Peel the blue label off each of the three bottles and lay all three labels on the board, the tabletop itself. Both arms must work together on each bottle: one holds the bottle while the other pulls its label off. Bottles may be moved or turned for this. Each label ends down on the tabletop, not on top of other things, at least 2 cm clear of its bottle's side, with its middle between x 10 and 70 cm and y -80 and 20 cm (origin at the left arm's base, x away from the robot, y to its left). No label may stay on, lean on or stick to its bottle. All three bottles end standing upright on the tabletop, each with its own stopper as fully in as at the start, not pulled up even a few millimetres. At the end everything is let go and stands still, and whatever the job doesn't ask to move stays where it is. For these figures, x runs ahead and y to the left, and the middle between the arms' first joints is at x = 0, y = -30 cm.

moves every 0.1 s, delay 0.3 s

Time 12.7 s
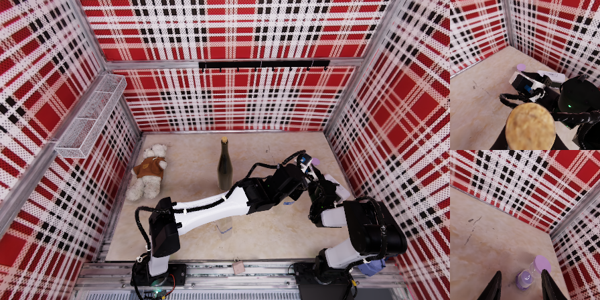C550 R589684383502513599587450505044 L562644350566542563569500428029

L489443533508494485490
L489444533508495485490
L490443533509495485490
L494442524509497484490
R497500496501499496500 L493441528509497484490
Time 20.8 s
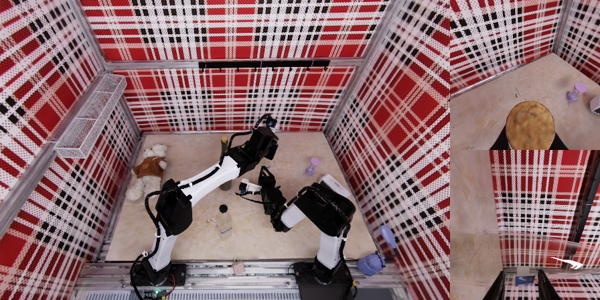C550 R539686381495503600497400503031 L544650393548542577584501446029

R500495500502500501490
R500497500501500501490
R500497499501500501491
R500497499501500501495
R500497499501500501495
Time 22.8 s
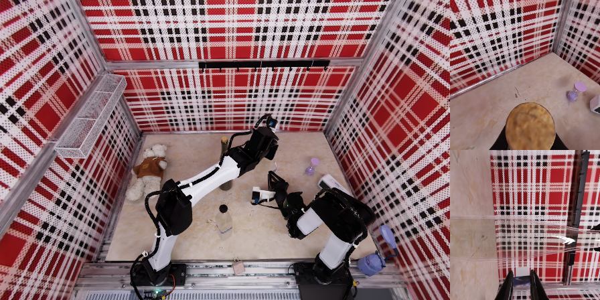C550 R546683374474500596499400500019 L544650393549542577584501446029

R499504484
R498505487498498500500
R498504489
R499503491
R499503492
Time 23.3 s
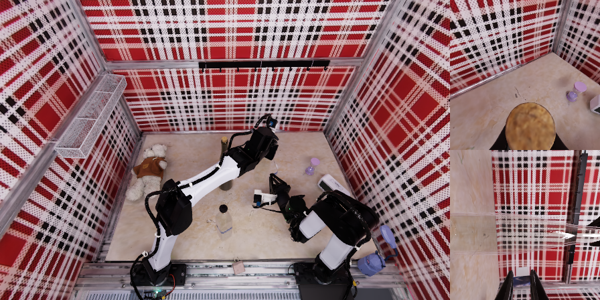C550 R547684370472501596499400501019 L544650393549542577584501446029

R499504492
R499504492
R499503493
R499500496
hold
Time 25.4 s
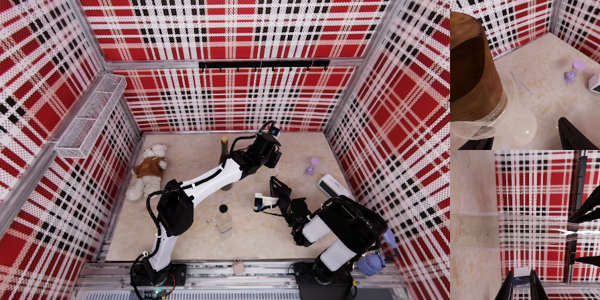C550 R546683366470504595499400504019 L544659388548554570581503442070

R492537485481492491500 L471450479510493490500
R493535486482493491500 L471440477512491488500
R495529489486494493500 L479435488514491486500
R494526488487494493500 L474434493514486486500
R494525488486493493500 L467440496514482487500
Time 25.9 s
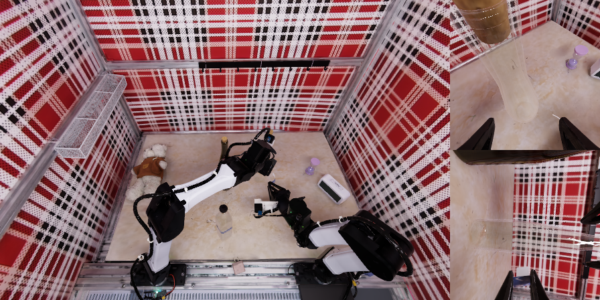C550 R544689362464521591492402519019 L536663378544559568581505442070

R493522487487493493500 L464448495512480488500
R492522486486492493500 L460447498513476488500
R491524485484492492500 L458446503513472488500
R490526486484492492500 L452449502513470488500
R491526487485492493500 L449451499513471488500
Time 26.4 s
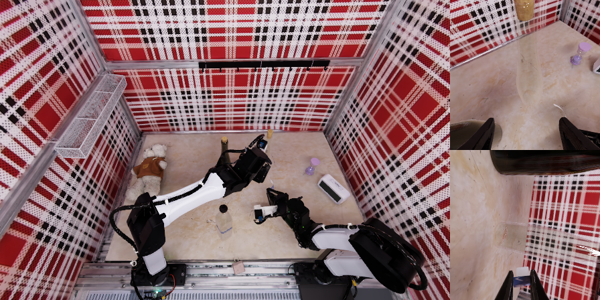C550 R543695357460534585485406530019 L527657370536557574588507452070

R492526488487493493500 L450452497513473488500
R494521490489494495500 L461453501513479488500
R494521493492495496500 L467455504513481488500
R495519496494496497500 L470460506512483489500
R495519497495497498500 L472461505512484489500
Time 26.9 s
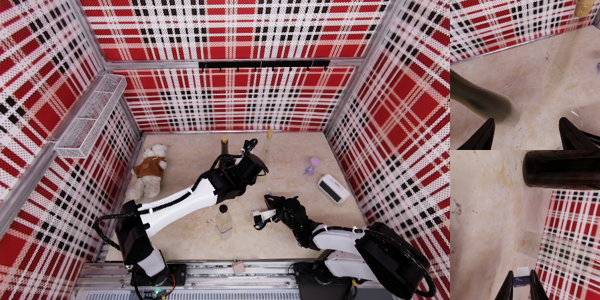C550 R541703353458548577476412541019 L512652366515554583597510476070

R494514498497497499500 L474460505512485489500
R494511498498497500500 L476459506513487489500
R496510498498497500500 L479460506513488489500
R497510497498497500500 L481460507513489488500
R497511497498497500500 L481461507512489488500
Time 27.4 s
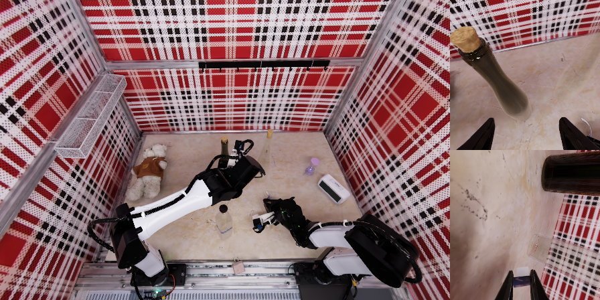C550 R541709352458553574472415545019 L505651365505554584598511487070

R498512497497498499500 L481462507512489489500
R498511497497498499500 L483462507512489489500
R498508497498498499500 L486461508513491489500
R498507497 L489461508513492488500
R498507496498498499500 L491460509513493488500
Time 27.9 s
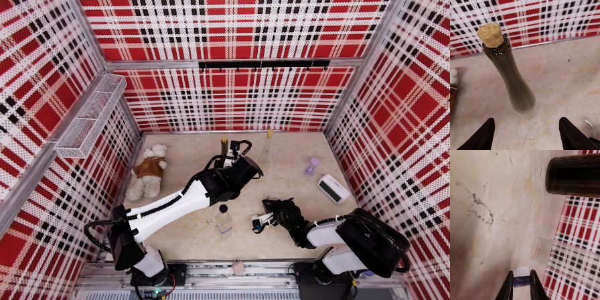C550 R540711352458553573472415545019 L501651364501554584599512492070

R499507496497498499500 L492460509513493488500
R500508497497498499500 L492461509513493488500
R500507497497498499500 L494463508512494488500
R500506497 L498470508510495490500
R500503499 L501480508507497492500
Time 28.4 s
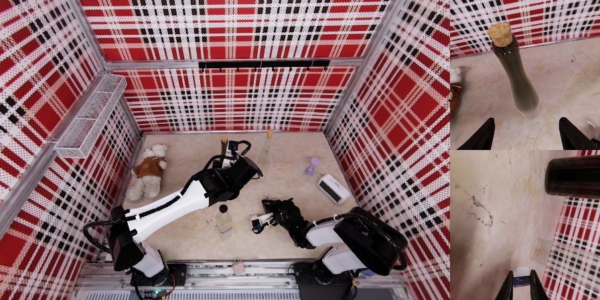C550 R540711352457553573472415545019 L499648364499552586599511494070

R501502499 L504489507505498495500
R502502500 L504496504502500497500
R501502499 L503499502
R501502500 L503502500
R502501500 L502503500
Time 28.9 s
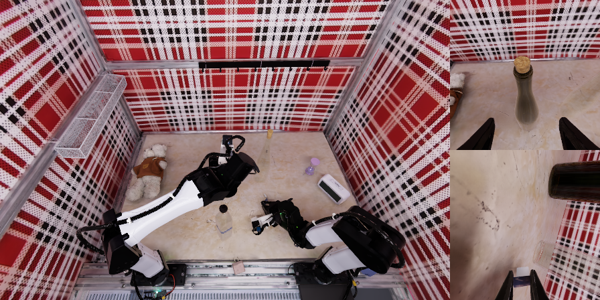C550 R539712351455554571472416546019 L498640366499543590600502500070

R502502500 L502503499
L502503499
L502503499
L502503499
L502503500
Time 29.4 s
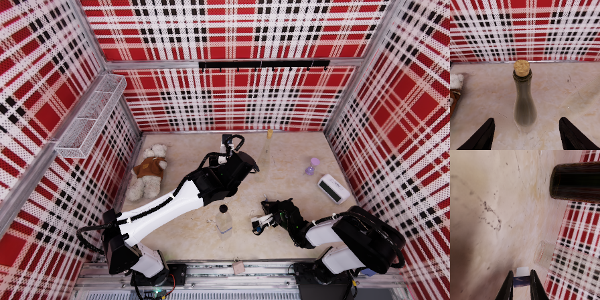C550 R539712351456554571471416546019 L498640366499543590600502500070

L501503500
L501503500
L501502500
hold
hold
hold
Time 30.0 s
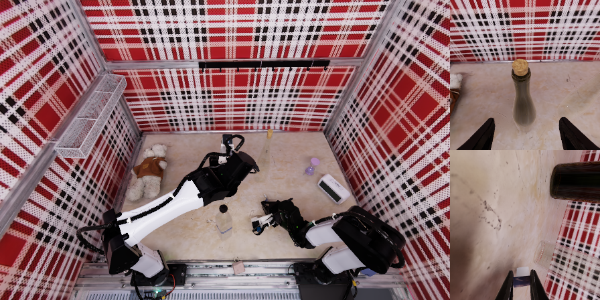C550 R539712351456554571471416546019 L498640366500543590600501499070

hold
hold
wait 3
R500500500500501500525 L498502504
R500500500500501500525 L497504508
R500499500500501500514 L495508516
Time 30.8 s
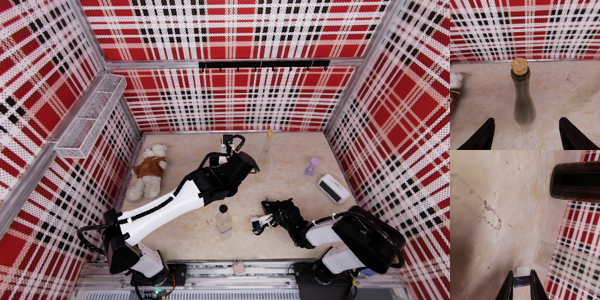C550 R539712351456554571471416546019 L499641366500544590600502499070

L496511522
R501490498 L498516525
R503482496 L501518525
R505471493 L503517523
R505470490 L504514520
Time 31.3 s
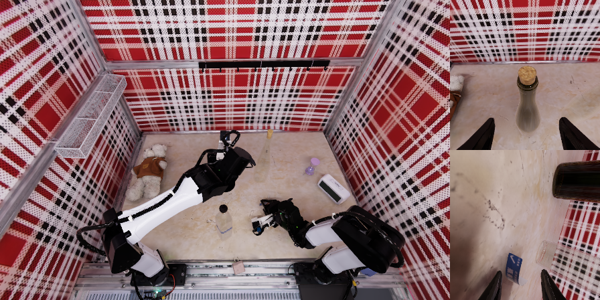C550 R540713350457556571470417547043 L496642372498544590600502501070

R506477489 L504512517
R504489491497499497500 L503509511
R502491493497499497500 L503509509
R500489494498499498500 L502509508
R499482496 L502510509
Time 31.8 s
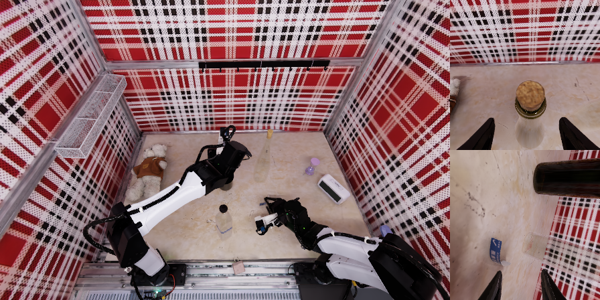C550 R542702348456552573473415545043 L496646380499544590600503500070

R497479498 L501510508
R497481499 L501510507
R497483499 L501509506
R497482499 L501508506
R497480500 L501509506
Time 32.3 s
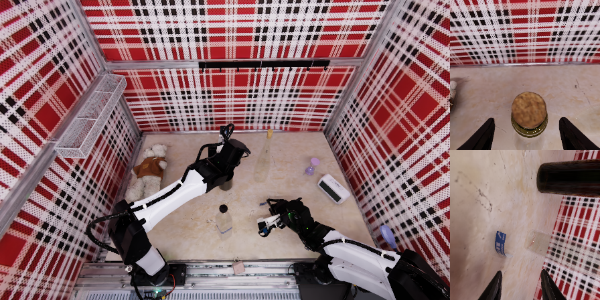C550 R544700345457555571471417547043 L496647382499544590600502500070

R496481501 L501508505
R495484502 L501507503
R495487502 L501506502
R494486503502499502500 L501506501
R494485503503499502500 L501506501
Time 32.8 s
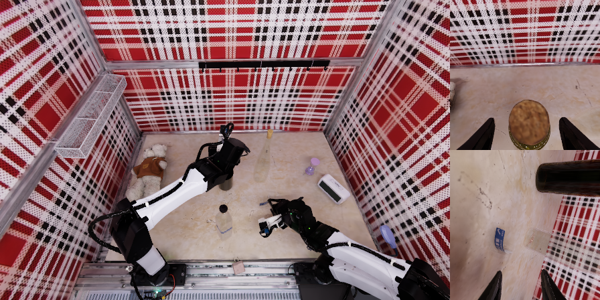C550 R545698344458557571470418548043 L496648384500544590600502499070

R494485504503499503500 L501506501
R495486503503499503500 L500505501
R497492502 L500503501
R498495501
hold
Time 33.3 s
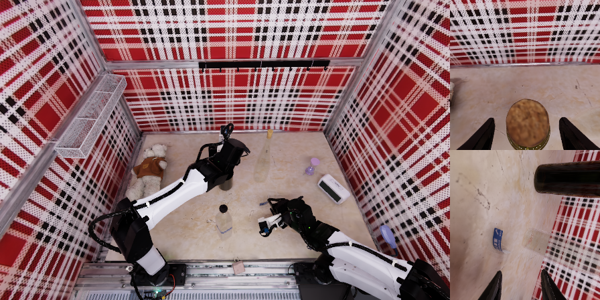C550 R544696345457556571471417547043 L496649384500544590600502499070

hold
hold
hold
hold
L500501500500500500460
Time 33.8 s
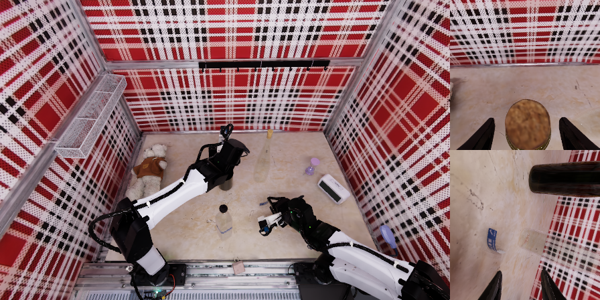C550 R544695345456555572471416546043 L496649384500544590600502499070

L500501500500500500460
L500501500500500500460
L500500500500500500469
L500500500500499500471
L500499500500499500472
L499499500500499500472
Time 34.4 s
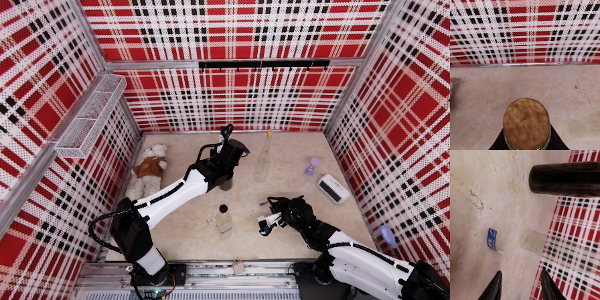C550 R544695345456555571471416546043 L496650384500544590600502499030

R496499503502499501500 L500500500500504500490
R492498506503498502500 L500501500500508500490
R486497511506496504500 L501501500500515500490
R481494514509493505500 L502501498500521500490
R477492516511492507500 L504501496499525500490
R477489516512491508500 L508502495499528501490
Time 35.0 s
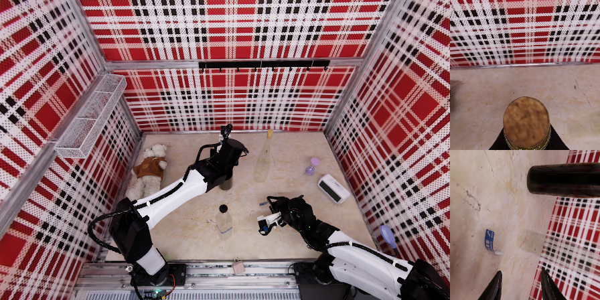C550 R542695346455553572472415545043 L496650385504543590600501494029

R476486517513491509500 L510502494499530501490
R477486517514490509500 L512502492499531501490
R478486517514491509500 L512502491499532501490
R478483518514491510500 L513502489499532501490
R477479518515491511500 L514502487498533501490
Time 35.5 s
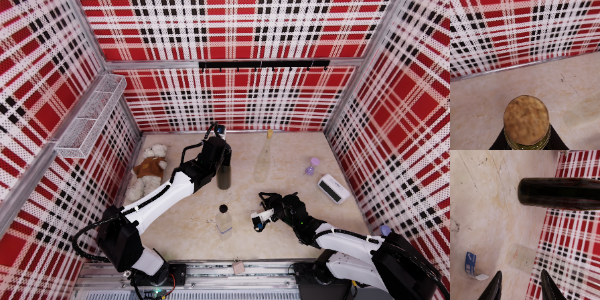C550 R533696352445545571473411536043 L495649386528543586595501468029

R476477519515491511500 L514503486498533500490
R477477519515491512500 L515502484498533500490
R478478517514491511500 L515502484498533500490
R479480516514491511500 L517502484497534500490
R479481515514491511500 L517502483497534499490
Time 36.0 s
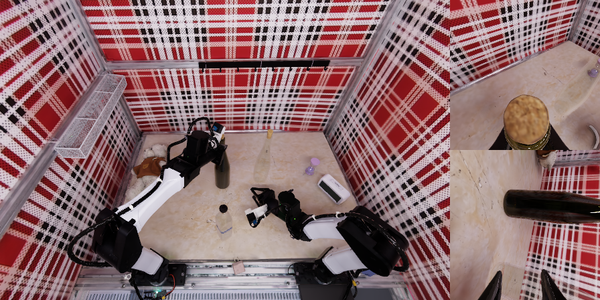C550 R524694358434531569480405524043 L495649387553543573580502440029

R481483514513491510500 L516502482497533499490
R485485512511492509500 L515502480496530499490
R488486509510494508500 L514502480496527499490
R494489505507496506500 L513502480495521499490
R496494504505497505500 L511502480495518498490
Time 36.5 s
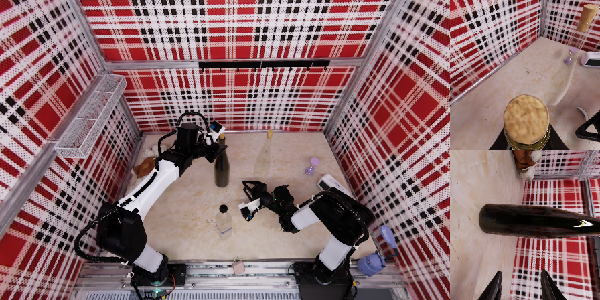C550 R516691365425516564489401512043 L496649388573543553558503419029

R497496504504497504500 L510502481494516498490
R496499505503497504500 L509502482494516498490
R497500505503497504500 L508502483494516498490
R497500505503497504500 L508502482494516498490
R499500505502498503500 L508502482494514498490
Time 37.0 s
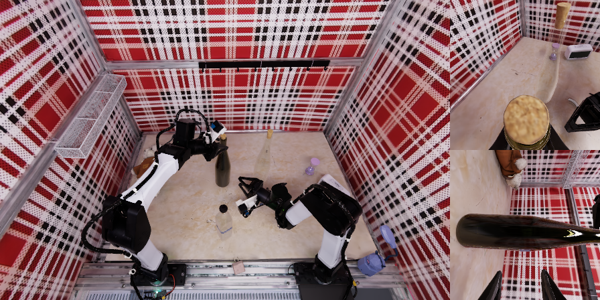C550 R511687367421507561495400504043 L498649386580543541544504410029

R501500503 L507502483493511498490
R504501501 L506502484493509498490
R505504501 L505502485493507498490
R505505501 L505502485493506498490
R505505501 L505502486493505498490
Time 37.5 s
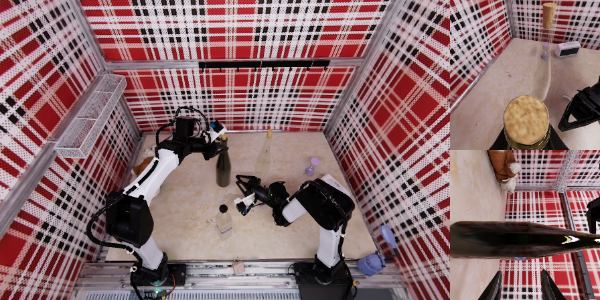C550 R509686368419502559499400502043 L498649386584543533535505406029

R504505501 L505502487493504499490
R503504499 L503502490494503499490
R502504499 L501501494496502499490
R502504498 L501501497497501499490
R502504498 L501501498
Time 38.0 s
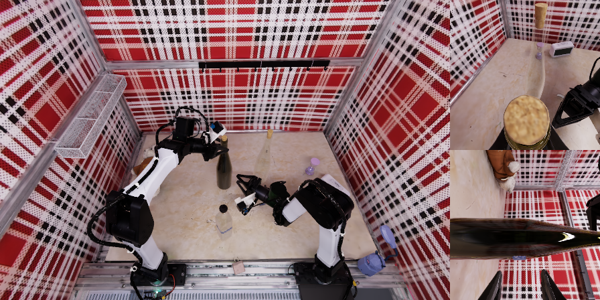C550 R510686369419501559499400501043 L499649383585543529531501405029

R501503498
hold
hold
hold
R501501499 L502490500502501498490
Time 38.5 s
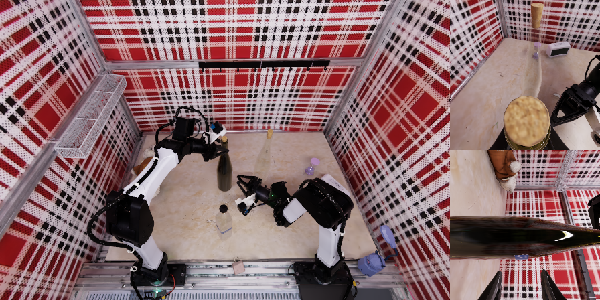C550 R511687369419502559499400502043 L499649383586543527530500405029

R502500498500499500500 L503480500506502496490
R503500496500497500500 L504465499509503495490
R504499495501496500500 L505450498512504494490
R503497496501497501500 L505446498514504494490
R502496494502496501500 L508443492517509493490
R502495493502495501500 L511439485520514493490
R504495493501495501500 L514443479521519492490
R504495492501495501500 L516451473521523492490
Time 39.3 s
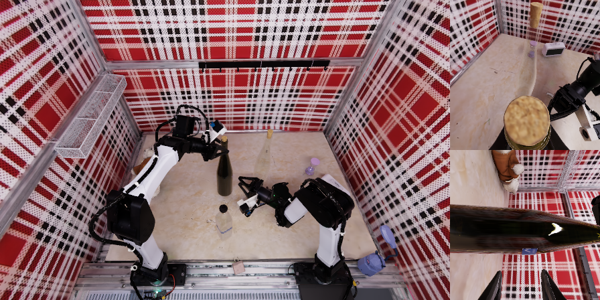C550 R512688367418503557498400503043 L499648380586546522530490405029

R503493492502495501500 L513471477521520492490
R502491492502495501500 L511485483520516492490
R502490494503496501500 L508492490520513492490
R502489494503496502500 L506491496519509494490
R502488494503496502500 L505481501520507494490
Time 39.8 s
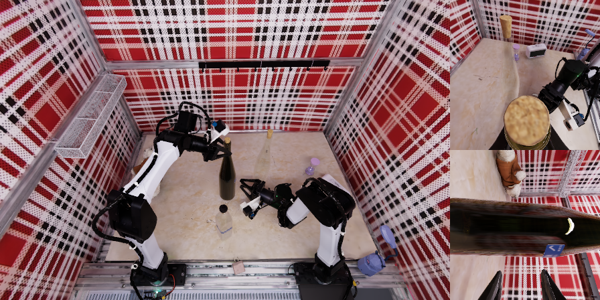C550 R514690365415505552497400505043 L502646373590544507513489402029

R502488495504496502500 L503486504517504497490
R501488496503497502500 L503486505517503497490
R501487496503497502500 L503489505516502498490
R501488496503497501500 L502492506515502499490
R502488497503498501500 L501495506514501500490
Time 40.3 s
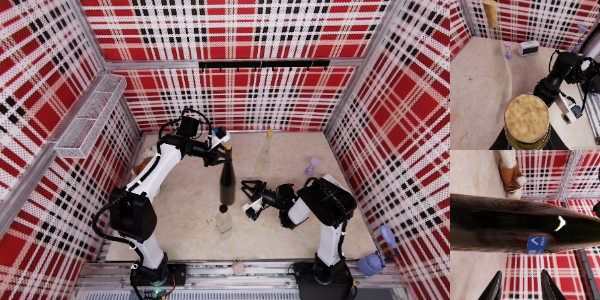C550 R515690363413504549498400505043 L503649371590543503509488401029

R502489497503498501500 L501498506513501501490
R502491496503498501500 L500501507512501502490
R501492497503498501500 L500502507511500502490
R500491498503498501500 L500502507512500502490
R500490499503499501500 L500502507511500502490
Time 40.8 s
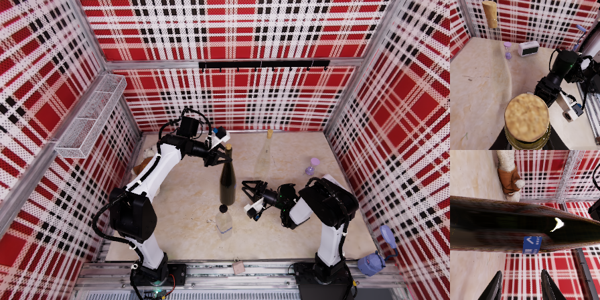C550 R516689362412504547498400504043 L503649371590542503509488401029

R500491500503499501500 L500502507511500502490
R500491500 L500502507511500502490
R500492500 L500502507511500502490
R500493500 L500502507511500502490
R500496500 L499502508511499503490
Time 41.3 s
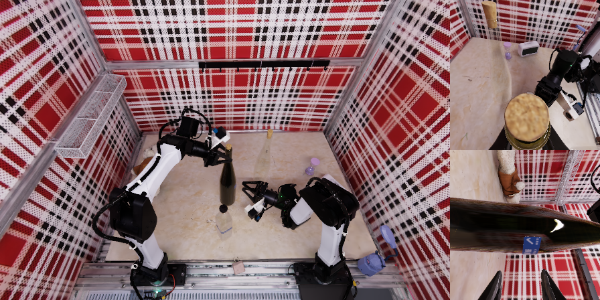C550 R516689361411503546498400504043 L503649371591542503508488401029

L498501508510499503490
L497501510509498503490
L497501510507497503490
L497501508505497502490
L497501506502498502490
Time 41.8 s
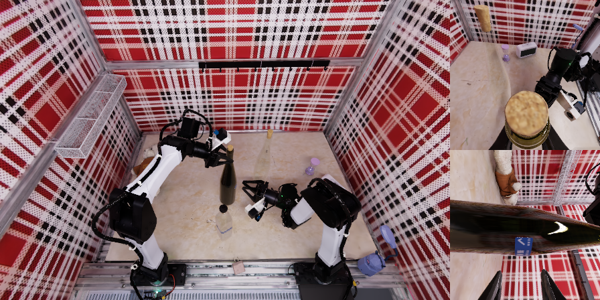C550 R516687361411502546499400502043 L504649369591541502505493400029

L497501502
L497501501
L497501500
L497501500
L498501500
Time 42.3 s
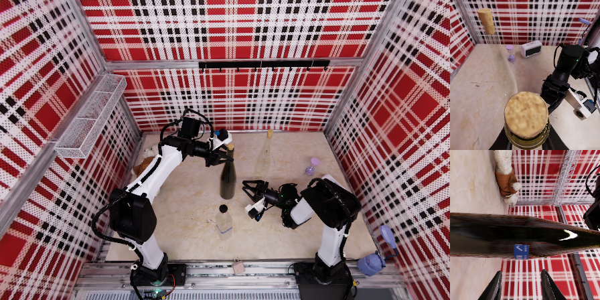C550 R516687361411502546499400501043 L504649371590542505506500400029

L498501500
hold
hold
hold
hold
hold
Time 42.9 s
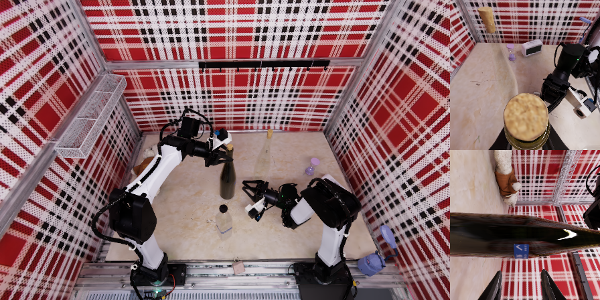C550 R516687361411502546499400501043 L504649372590543506507500400029

R495500501
R491500502
R485500503
R481502504
R481505504
R487510504497501498500
R490512505496501498500
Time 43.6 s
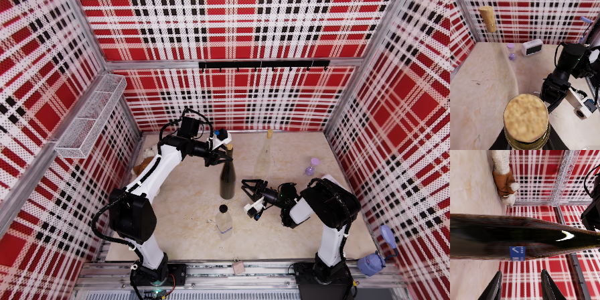C550 R513685362411499545500400499043 L503649372590544506507499400029

R490512506496501498500
R488512506496501498500
R487512505496501498500
R487512504496501498500
R490512504496501497500
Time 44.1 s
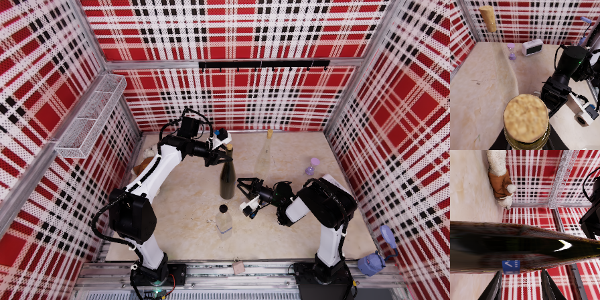C550 R510684363411498545501400498043 L503649372590544506507499400029

R492512503495501497500
R493512503496500497500
R494512502496500498500 L501501498
R494512502496500498500 L502501498
R494512502496500498500 L502501498
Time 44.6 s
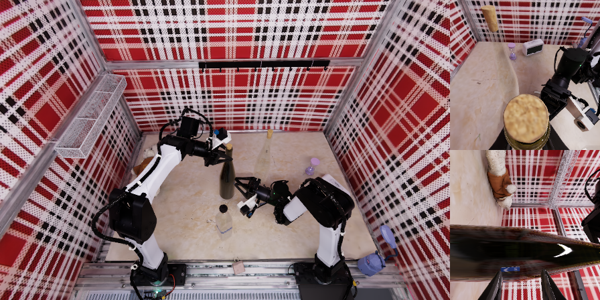C550 R508684364411498545501400498043 L503649372590544507508499400029

R495512501496500498500 L501501498
R496511499496500498500 L501501498
R497510498496500498500 L502501497
R498510498496499498500 L502500497
L502500497
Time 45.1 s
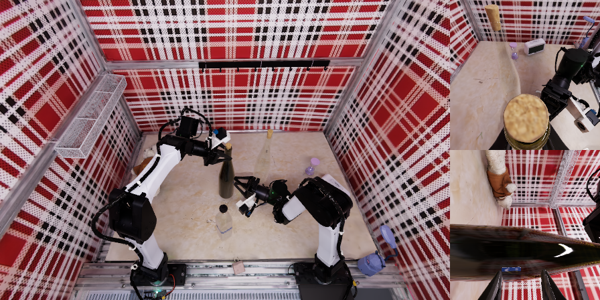C550 R507685365411498546501400498043 L502649373590544508509500400029

R503493502 L502500497
R503492502 L502501497
R502492501 L502501497
R502492500 L502500497
R502492501 L502500498
R502492501 L501500498
R501493500
R500494500
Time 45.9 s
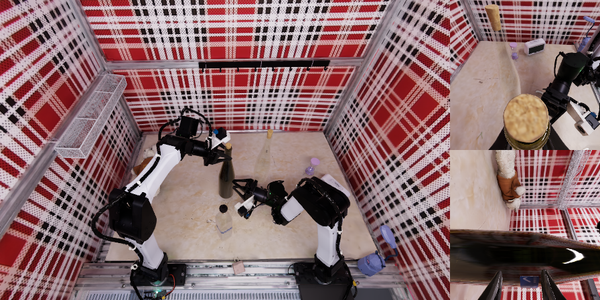C550 R505689364411504545498400504043 L502649373590544508509500400029

R500495499
R500496499
R500497499
R500498499
hold
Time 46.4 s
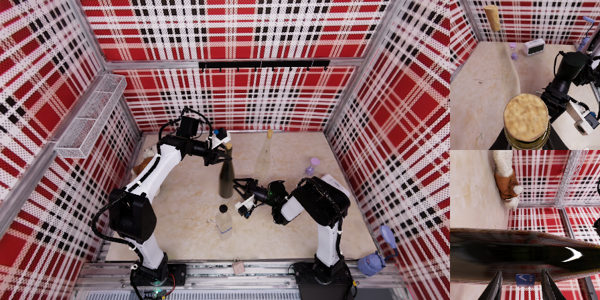C550 R506688364411502545499400502043 L503649373590544507508500400029

hold
hold
R500501499500500499495
R500501499500500499495
R500502500500500499490
R500504500499500499490
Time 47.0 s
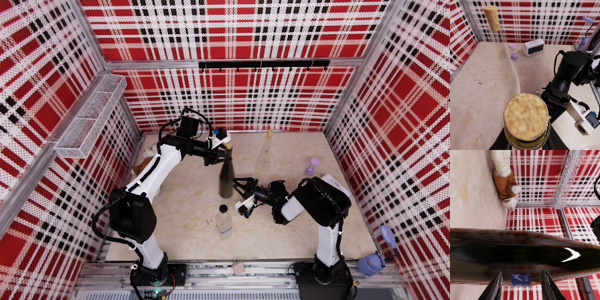C550 R506687364411501545499400501041 L503649373590543507508500400029

R500504500499500499490
R500504500499500499490
R500504500499500499490
R500502500500500500490
R500501500500500500490
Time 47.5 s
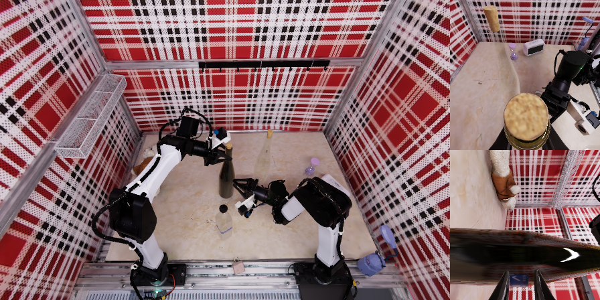C550 R506687364411502545499400502023 L503649373590543507508500400029

R500501500500500500491
R500501500500500500495
R500501500500500500495
R503501501500496500495
R505501501500492500505
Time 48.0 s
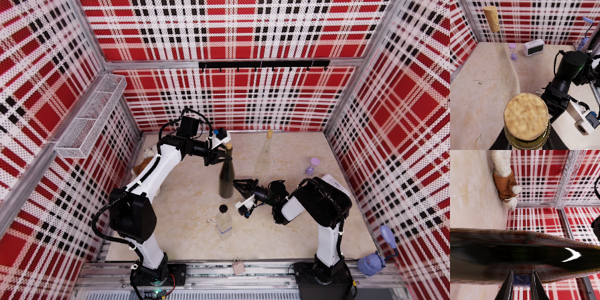C550 R506687364411502545499400502019 L503649373590543507508500400029

R509501501500488500500
R510500502500485500500
R512500503500484500500
R513500502500484500500 L499500502
R514502498500487500500 L499500502
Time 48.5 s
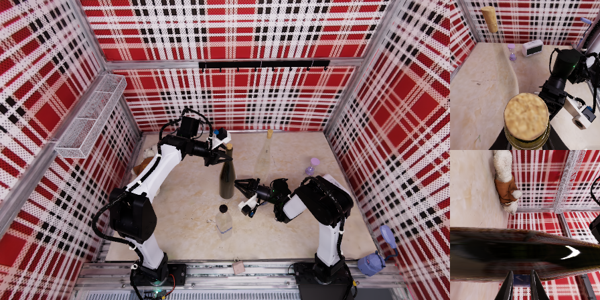C550 R508687364407502537499400502019 L503649372590543506507499400029

R513506493498489499500 L499500502
R512507492497491499500 L499500502
R508506494498494499500 L499500502
R507506494498496499500 L499500502
R507506493498497500500 L499500502
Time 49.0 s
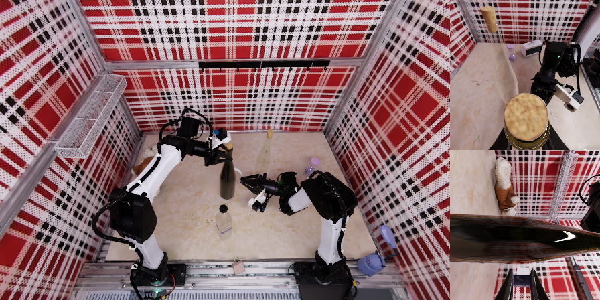C550 R515686366403500526500400500019 L503649372590543506507499400029

R509506494498498500500
R510504495
R510504495497499499500
R509504495497499499500
R506503496
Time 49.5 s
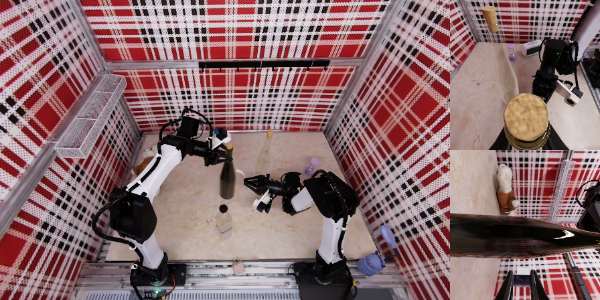C550 R518686365403500523500400499019 L503649372590543506507499400029

R503500497
R501499498
R501499498
R501499498
R501499498
